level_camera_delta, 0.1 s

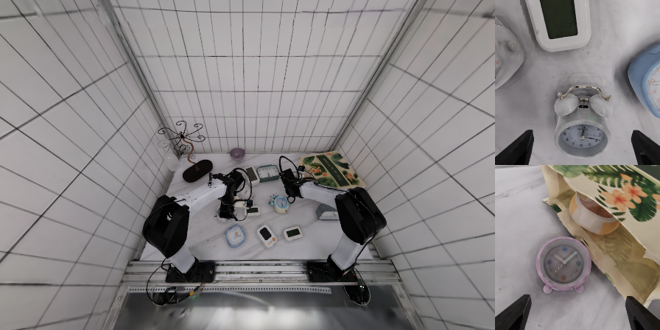R 306 717 461, 52 63 58, 83 -22 -50, 93. L -91 718 313, -1 100 0, -5 0 -100, 92. Camera 800, 0 76 65, 100 0 0

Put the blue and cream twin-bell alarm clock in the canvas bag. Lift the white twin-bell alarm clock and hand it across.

R477475497508470508500 L500500500500500500501
